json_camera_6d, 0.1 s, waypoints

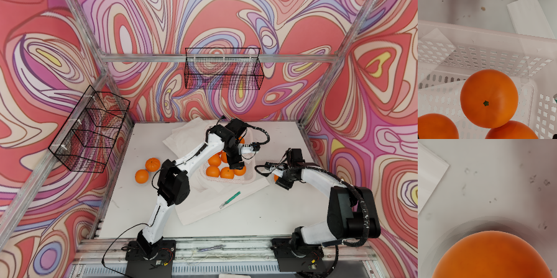R 377 201 923, 4 34 94, 49 -83 28, 67. L 142 97 854, 42 50 76, 7 82 -57, 89. Camera 881, 0 -63 -77
{"right": {"position": [0.377, 0.201, 0.923], "rotation": [-0.871, -0.448, 0.199, 0.489, -0.826, 0.281], "gripper": 0.067}, "left": {"position": [0.142, 0.097, 0.854], "rotation": [0.906, -0.292, -0.305, 0.071, 0.818, -0.571], "gripper": 0.089}}

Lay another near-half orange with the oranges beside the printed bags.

{"right": {"position": [0.377, 0.201, 0.923], "rotation": [-0.873, -0.447, 0.195, 0.487, -0.825, 0.286], "gripper": 0.081}, "left": {"position": [0.150, 0.100, 0.865], "rotation": [0.904, -0.294, -0.310, 0.069, 0.817, -0.573], "gripper": 0.090}}
